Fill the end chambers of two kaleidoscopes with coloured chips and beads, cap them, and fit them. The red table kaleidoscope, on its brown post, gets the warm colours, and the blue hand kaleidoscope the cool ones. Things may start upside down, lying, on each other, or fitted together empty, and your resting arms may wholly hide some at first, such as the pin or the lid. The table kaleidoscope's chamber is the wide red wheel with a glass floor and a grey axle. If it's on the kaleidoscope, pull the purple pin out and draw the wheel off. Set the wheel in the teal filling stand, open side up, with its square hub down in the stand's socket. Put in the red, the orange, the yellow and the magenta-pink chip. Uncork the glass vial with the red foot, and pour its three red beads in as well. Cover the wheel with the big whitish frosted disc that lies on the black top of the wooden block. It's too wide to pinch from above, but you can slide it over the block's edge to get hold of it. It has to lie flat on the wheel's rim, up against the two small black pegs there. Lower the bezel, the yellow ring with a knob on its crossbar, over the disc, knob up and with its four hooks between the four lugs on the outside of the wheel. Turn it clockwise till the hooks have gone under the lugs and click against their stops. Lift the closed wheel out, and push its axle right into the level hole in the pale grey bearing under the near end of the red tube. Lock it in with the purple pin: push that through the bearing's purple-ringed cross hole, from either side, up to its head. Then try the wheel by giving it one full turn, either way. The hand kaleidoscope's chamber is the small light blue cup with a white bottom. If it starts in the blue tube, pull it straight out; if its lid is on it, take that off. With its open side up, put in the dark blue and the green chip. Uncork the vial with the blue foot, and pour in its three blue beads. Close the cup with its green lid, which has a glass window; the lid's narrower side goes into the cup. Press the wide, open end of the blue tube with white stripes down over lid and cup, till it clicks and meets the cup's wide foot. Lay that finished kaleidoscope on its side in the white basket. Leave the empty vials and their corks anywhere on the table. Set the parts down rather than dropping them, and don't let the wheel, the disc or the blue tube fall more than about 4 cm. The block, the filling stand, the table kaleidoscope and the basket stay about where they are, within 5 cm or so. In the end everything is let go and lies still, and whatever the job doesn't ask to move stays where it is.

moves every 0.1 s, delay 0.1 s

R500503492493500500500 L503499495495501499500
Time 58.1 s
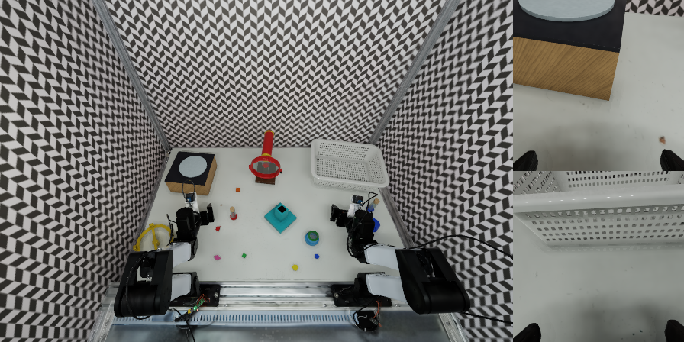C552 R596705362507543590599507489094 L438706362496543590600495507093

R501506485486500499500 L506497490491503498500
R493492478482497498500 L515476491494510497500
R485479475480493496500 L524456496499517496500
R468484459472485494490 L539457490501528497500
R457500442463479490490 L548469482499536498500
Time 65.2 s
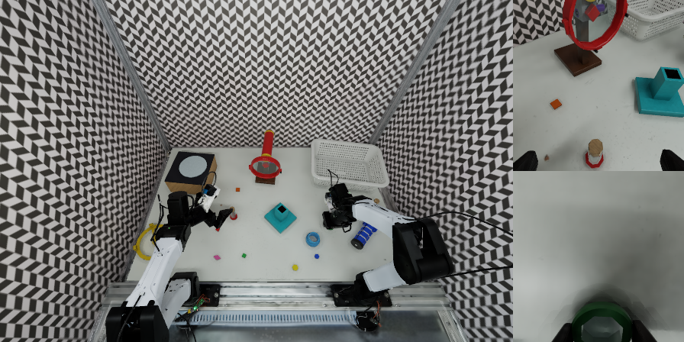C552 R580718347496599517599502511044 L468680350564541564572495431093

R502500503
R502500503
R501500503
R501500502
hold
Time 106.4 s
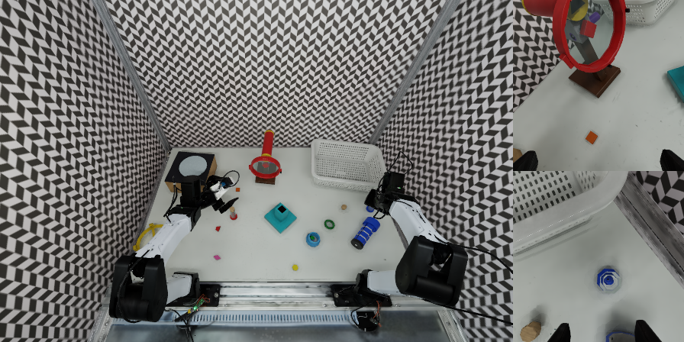C552 R626695361529584546583502444049 L473680367564542565555535424093

R507497500501504498500
R505498500
R504498501
R502498501
R501498502
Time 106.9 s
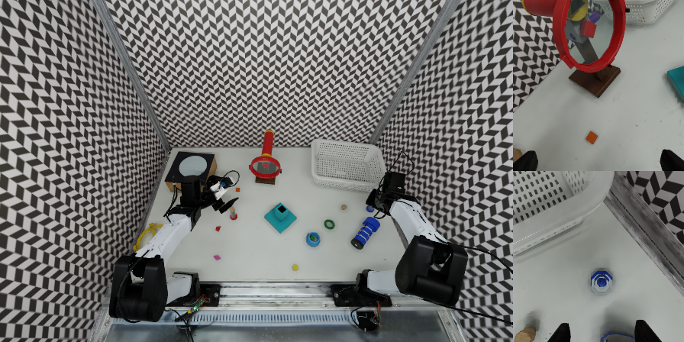C552 R628695360532583545581501441049 L473680367564542565555535424093

R500498502
R500498502
R500499502
hold
hold
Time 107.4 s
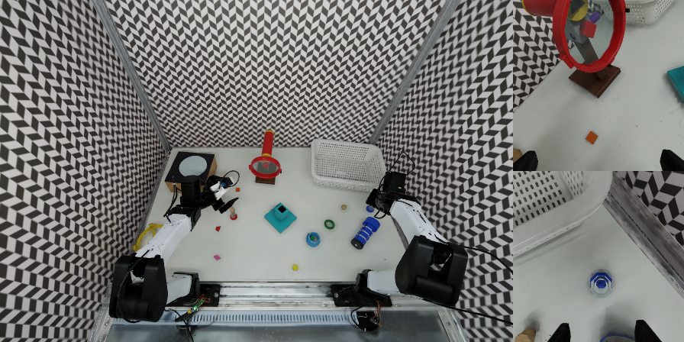C552 R628694360533583546581501441049 L473680367564542565555535424093

hold
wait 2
R503504507501500500500
R507508514503501499500
R510521517502502500500
R512531517501503500500
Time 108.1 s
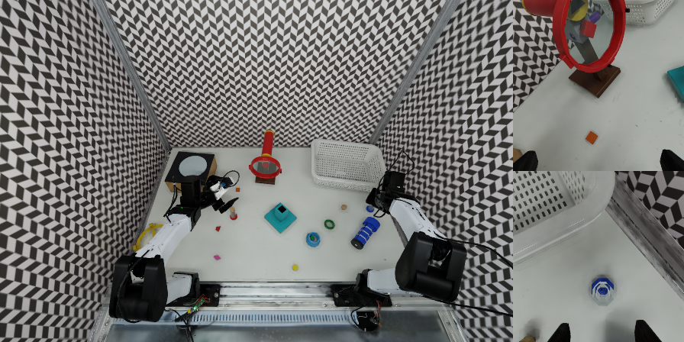C552 R630697364533582546580501441049 L473680367564542565555535424093

R510529512500503501500
R507525507
R504516502
R502513499499501500500
R500512496
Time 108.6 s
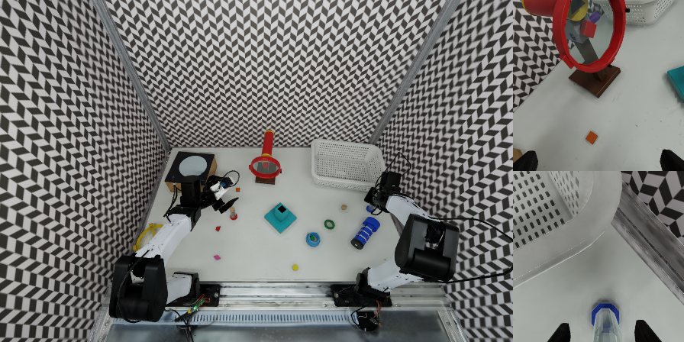C552 R633703369534582547579502439049 L473680367564542565555535424093

R499512494
R499510493
R499509493
R499509493
R499509493
R499509493
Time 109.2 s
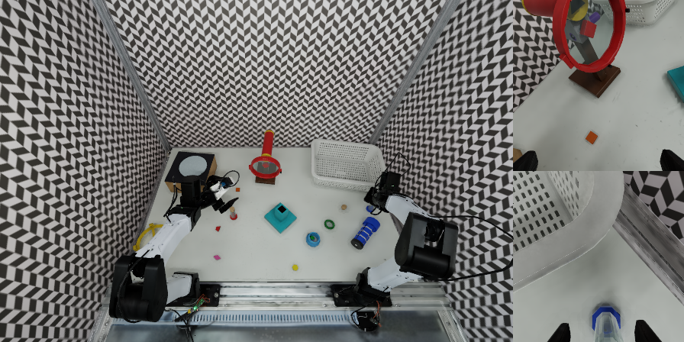C552 R633705369534582546579502439049 L473680367564542565555535424093

R499507494
R500504496499501501460
R500501498500501500460
R500500499500500500469
R499500500500500500479
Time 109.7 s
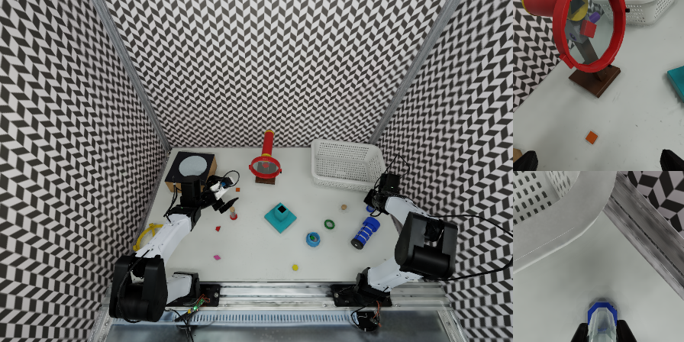C552 R633706367534583545579501438022 L473680367564542565555535424093

R499500500500500500479
R499500500500500500479
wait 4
L502507497501499509500
L505513494502498518500
L521514485506502531495
L532511478511507540495
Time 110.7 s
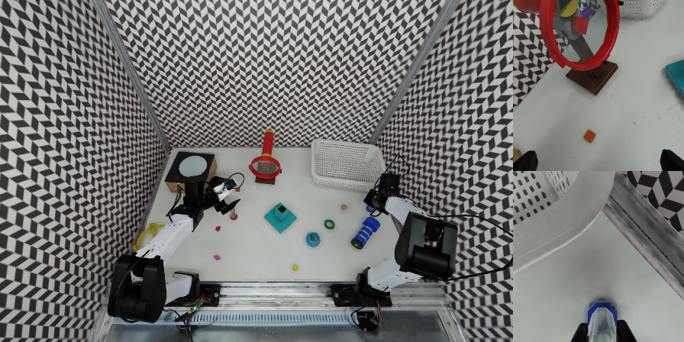C552 R633706367534583544578501438022 L476682365561547564550540423092

L539506474515510545493
L536503476518511547500
R499495494497500501490 L533503478518510548494
R497491490495500502490 L532506479518510550500
R494476488494499501490 L532509479517510551494
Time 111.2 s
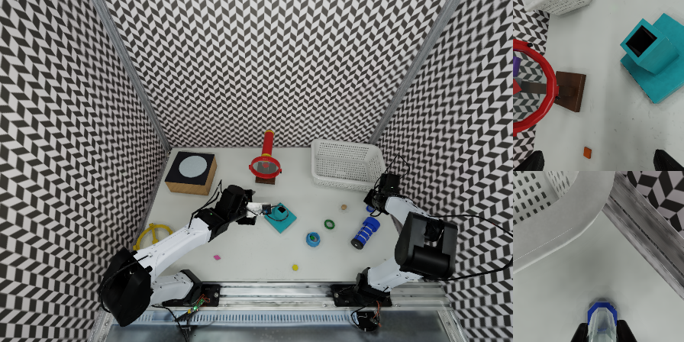C552 R633706367534583544578501438022 L501684351547564561498570429082

R491461488493498500490 L530511478518510551500
R472450487493493497490 L529508478518510551494
R454445487494487495490 L529506479519511551500
R435453482491482495490 L532504479519512550494
R431461477489481495490 L533503478519513549500
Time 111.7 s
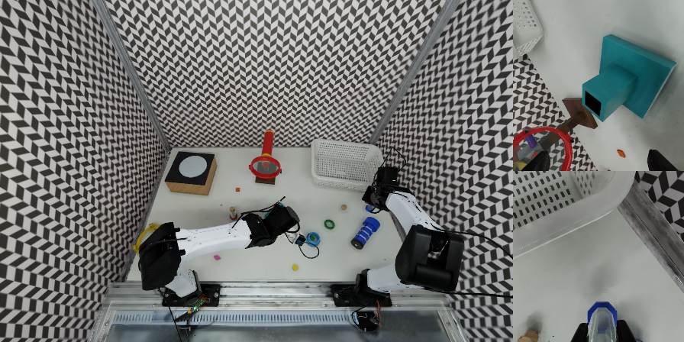C552 R623695363532586540583494445022 L521687340525571566447567448074

R432471475488482495490 L530502480518512545495
R432476473487483494490 L527501482517511541500
R431481473488483494490 L518500488514509534500
R431484474489483494490 L513499491512507529500
R431490474488484494490 L504499496510504522500
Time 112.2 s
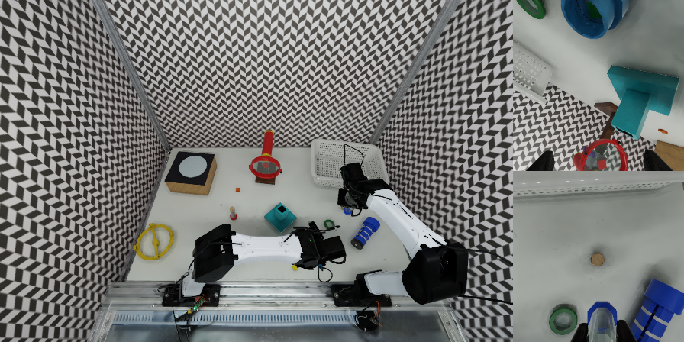C552 R588685355524590537596482479022 L543688330508565576414543473068

R432497474487485494490 L500498498508503518500
R432501475487485494490 L494499501506502513500
R432502475488485494490 L492498503504501510500
R439502478490486494490 L491498503504500508500
R445502480490487495490 L492498503503500507500
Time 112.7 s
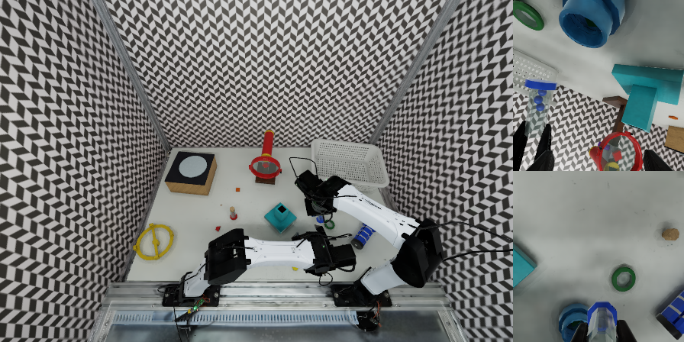C552 R559688348522593530597476506022 L545688328504562578409535477068

R459502483492490495490 L493498503503500507500
R467500486493492496490 L494498503503500506500
R478499488494495497490 L495499502503500505500
R485497490495497498490 L496501502502499504500
R493496492496499499490 L497501501
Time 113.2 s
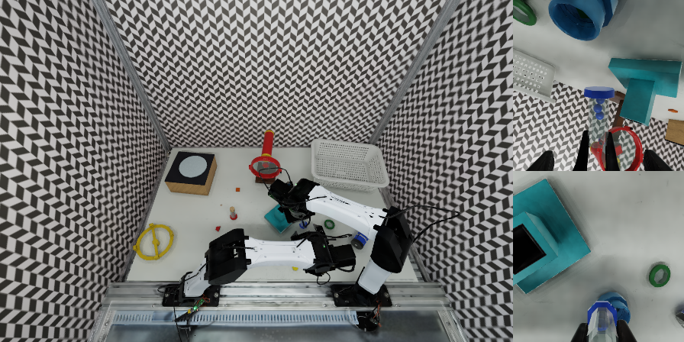C552 R542691345522594527594472521022 L543687329502561579408532477068

R497495493496499499490
R499495494497500499490
R499495495497499499490
R499495495497499499490
R499495495497499499490
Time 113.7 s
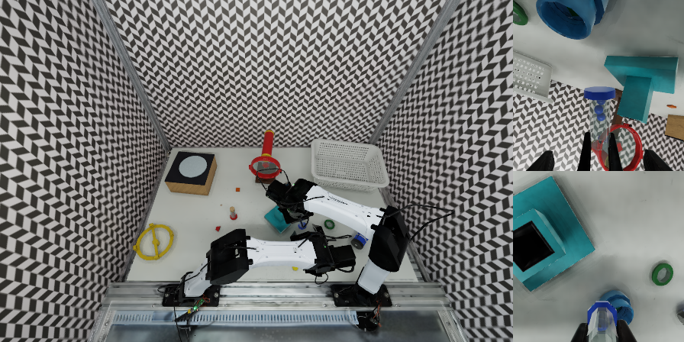C552 R541690344523594526593471521022 L543688329500560580407529477068

R499496495
R500498496
R501500497
hold
hold
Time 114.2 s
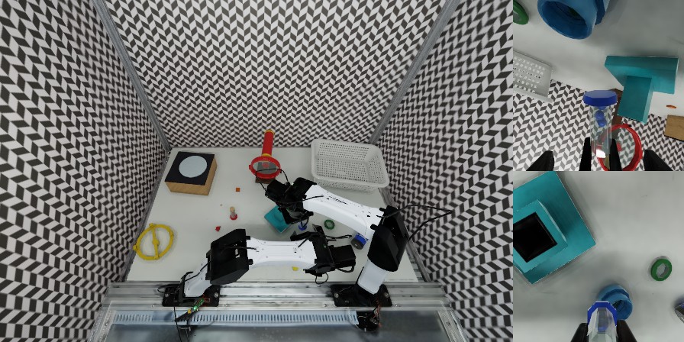C552 R541689343523594524593471523022 L543688329500560580407530477068

hold
hold
L503504505499500497500
L505509510498500495500
L503515517497500496500
L499521521497500499500
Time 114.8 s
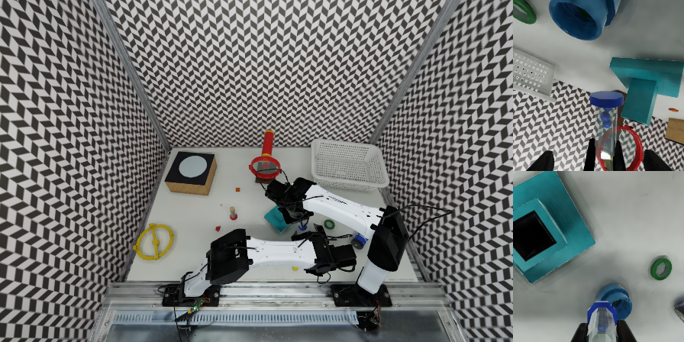C552 R541689342524594523593471523022 L544688330502560580409533477068

L496521522497500501500
L497520519
L499518514498502502500
L499518511498502502500
L498516508498502503500
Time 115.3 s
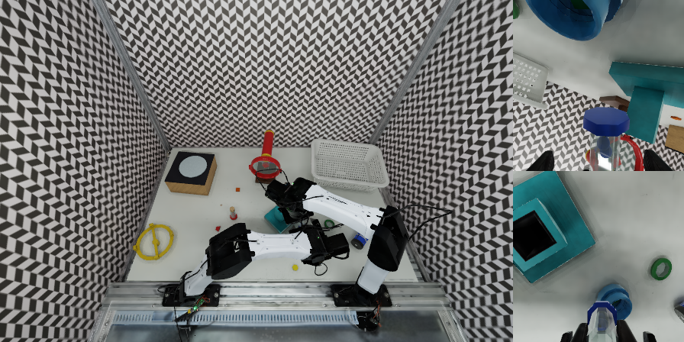C552 R541689342524594523593471523022 L543693338501561579409534475068

L497517506498502503500
L497516504498502504500
L497514502498502503500
L497513501497501503500
L496513501497501503500
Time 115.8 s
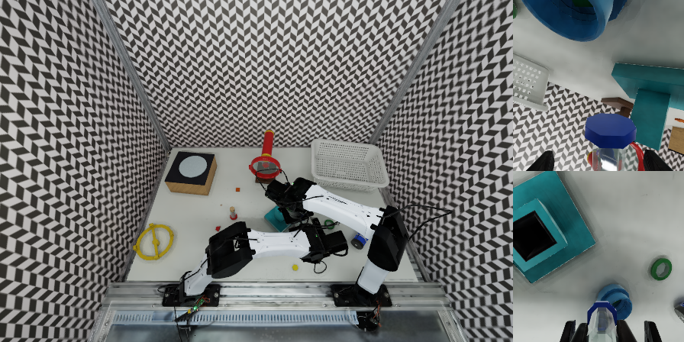C552 R541689343523594524593471523022 L544694339502561579409534476068

L496512501498501503500
L496511501498501503500
L498508500499501502460
L500504500499500501460
L501500500500500500460
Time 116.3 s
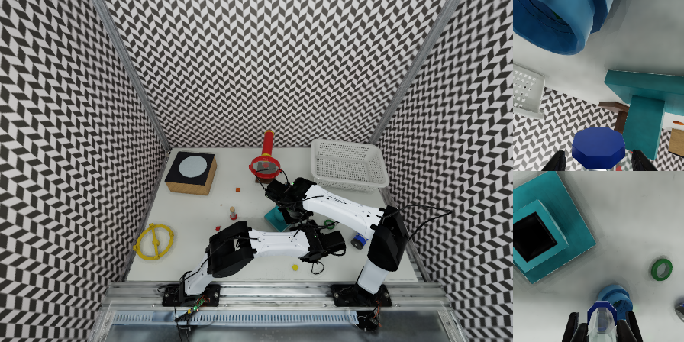C552 R541689343523594524593471523022 L542697339501562578408531476040

L500499500500500500471
L500498500500500499478
L500498500500500500479
L500498500500500500479
hold
hold
hold
hold
hold
L501498500
L501498500
L501498500
L501498500
L501498500
L501498500
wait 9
R500500501500500500520
R500500501500500500520
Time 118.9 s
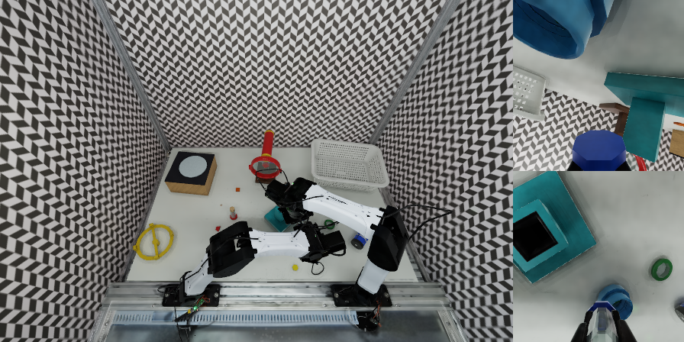C552 R541689343523594524593471523022 L543697339501563578408530476022

R500500501500500500518
hold
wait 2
R500492495499500500500
R501484490497500498500 L498501500
R494472492499502504500
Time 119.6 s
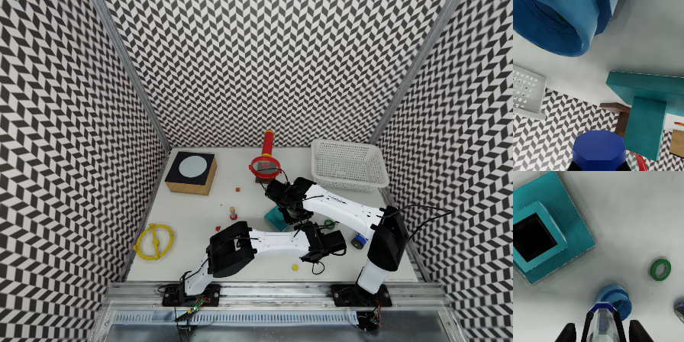C552 R541687343523594524593471523041 L543697339501563578408531476022

R488465494501504510500
R506469501503512518500 L507501489491505497490
R527473507504519525500 L516500478483511494490
R546474511506524530500 L530491467475520489490
R551474515508527533500 L540478461470526484490
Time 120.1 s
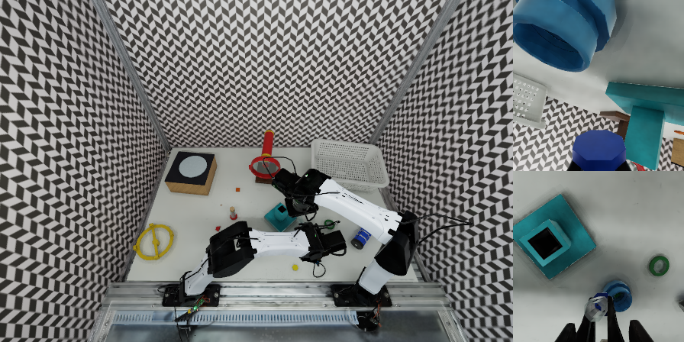C552 R544677345512596527598485510041 L545699337505569572408530477022

R541478514509523531500 L548480458469530480490
R532484514508519528500 L554487457469531477490
R521490513506514523500 L545514463473529482490
R516492511505511520500 L535536468476526487490
R507494508505507515500 L522540477483519492490
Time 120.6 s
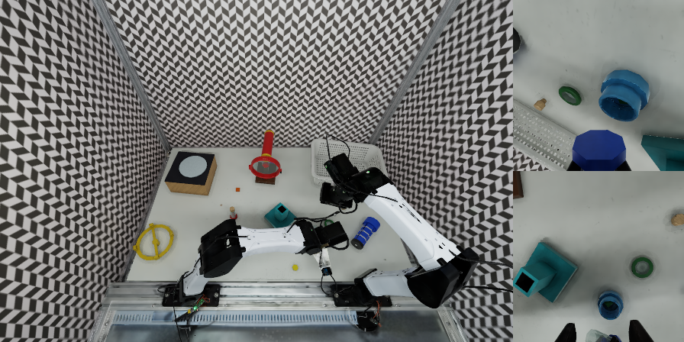C552 R566669349493593536596516478041 L558699325536585539410542491022

R503496505504504512500 L516537483489514495490
R497497503503501509500 L513527488494509496490
R495498502503500507500 L510520492496506497490
R495499502502500505500 L508513494497505498490
R495499501502500505500 L507510495498504498490
